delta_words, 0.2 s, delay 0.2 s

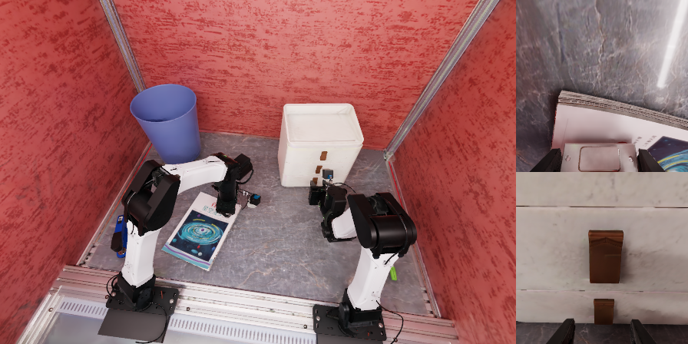R 253 742 541, -4 28 96, 100 0 5, 40. L -92 779 448, -4 100 -1, -7 -1 -100, 56. Camera 821, 2 78 62, 100 -2 0

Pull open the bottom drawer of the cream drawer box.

R down 32 near 13 tipnear 3 close 1 L right 0 close 41
